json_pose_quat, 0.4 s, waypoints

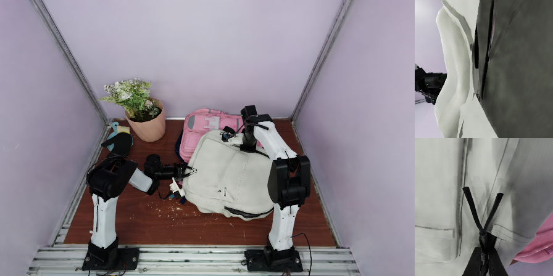R 436 -236 142, 28 0 -96, 95 -18 27, 6. L 330 4 97, 7 -100 -6, 29 7 -95, 30. Camera -120 -71 876, 64 2 -77, 1 -100 -1
{"right": {"position": [0.436, -0.236, 0.142], "rotation": [0.088, 0.761, 0.634, 0.109], "gripper": 0.006}, "left": {"position": [0.330, 0.004, 0.097], "rotation": [0.128, 0.084, 0.721, -0.675], "gripper": 0.030}}

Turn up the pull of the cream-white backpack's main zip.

{"right": {"position": [0.435, -0.237, 0.146], "rotation": [-0.040, 0.716, 0.648, 0.256], "gripper": 0.000}, "left": {"rotation": [0.127, 0.083, 0.721, -0.676], "gripper": 0.000}}
